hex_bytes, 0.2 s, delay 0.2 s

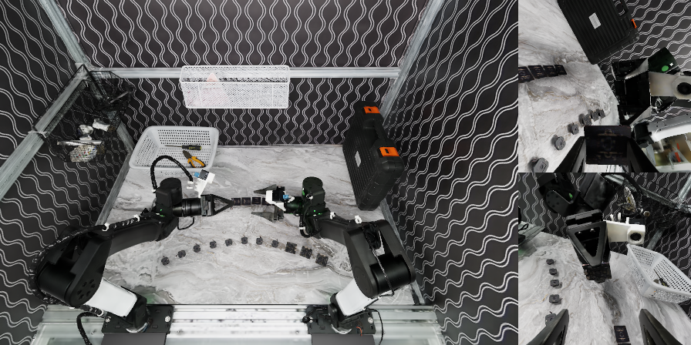R -9 680 425, -99 8 13, 10 -33 94, 66. L -99 686 424, 97 16 20, 24 -85 -47, 37. Camera 879, 0 78 63, 100 0 0

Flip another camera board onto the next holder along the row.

80D8058778118337DC48F7F57F58467CE80B7C4A8E
